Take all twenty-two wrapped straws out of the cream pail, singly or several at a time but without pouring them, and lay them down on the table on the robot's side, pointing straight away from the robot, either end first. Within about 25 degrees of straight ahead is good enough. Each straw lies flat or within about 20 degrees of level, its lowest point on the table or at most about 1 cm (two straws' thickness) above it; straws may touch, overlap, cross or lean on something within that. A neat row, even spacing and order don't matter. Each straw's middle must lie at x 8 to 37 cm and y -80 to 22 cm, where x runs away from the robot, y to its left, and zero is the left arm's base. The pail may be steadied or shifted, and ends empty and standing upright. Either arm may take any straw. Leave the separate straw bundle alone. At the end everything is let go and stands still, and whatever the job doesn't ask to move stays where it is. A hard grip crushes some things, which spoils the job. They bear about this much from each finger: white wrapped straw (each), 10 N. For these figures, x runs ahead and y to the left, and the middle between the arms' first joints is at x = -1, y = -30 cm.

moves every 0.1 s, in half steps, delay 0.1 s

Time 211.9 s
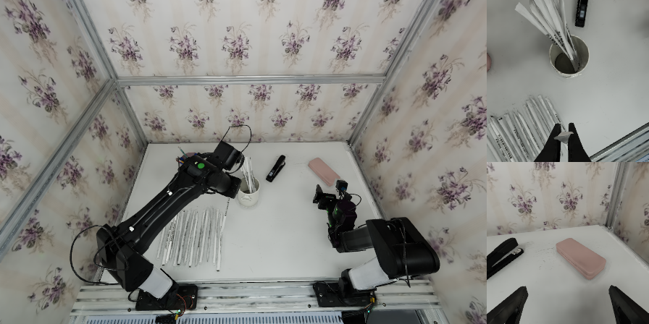C549 R590689378512517598599505487084 L491662358522591536590494458006

L452624469438442524500
L448622471439442525500
L451622471442446523500
L460620477452456519500
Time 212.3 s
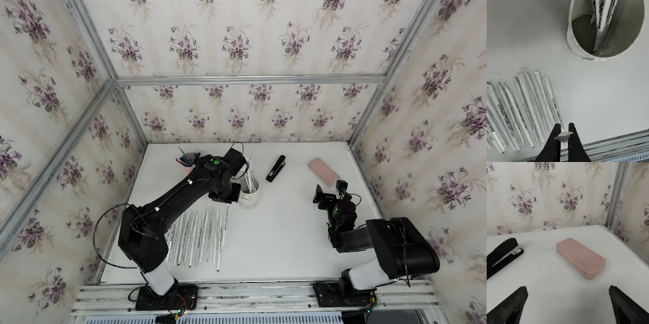C549 R590689378512517598599505487084 L487679356507599514598495483006

L468618484461466514500
L476614501474478509500
L485612516485486506500
L488606521491490504500
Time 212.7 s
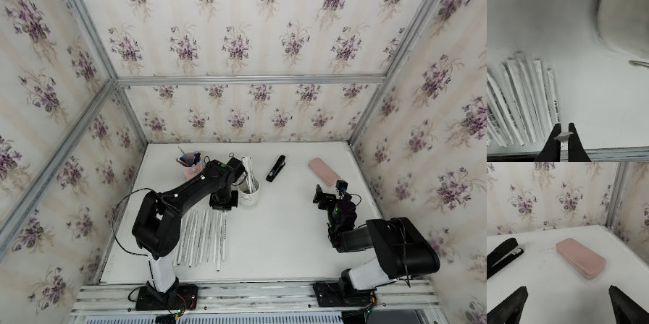C549 R590689378512517598599505487084 L483696355501600498600499497006

L492602523494494505507
L492586516495494504500
L490572510495496504500
L489548506495496504514
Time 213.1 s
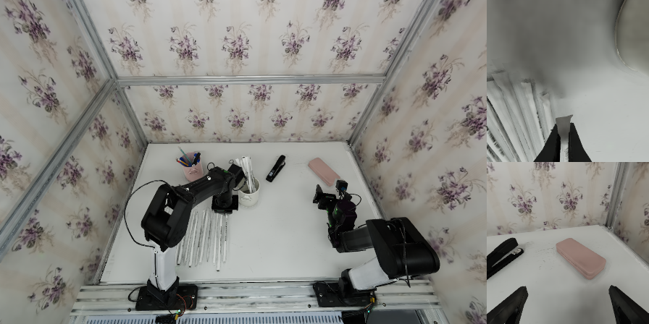C549 R590689378512517598599505487084 L484709358500600497600499499007

L488534501494496505511
L486524498492496506506
L483522490490496507500
L480522487489496508500
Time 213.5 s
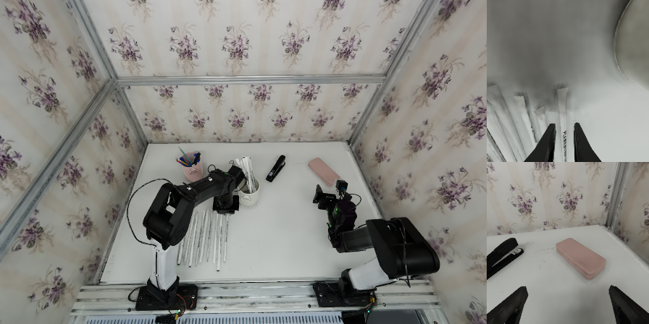C549 R590689378512517598599505487084 L485711360502600500600498499018

L480522487488496507500
L480518487488496507500
L486510488492498506500
L493500490495500504500
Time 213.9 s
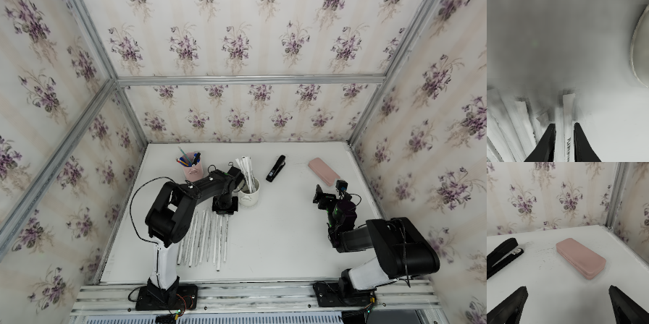C549 R590689378512517598599505487084 L483714360500600497600500501018

L497498492
L499498496
hold
hold
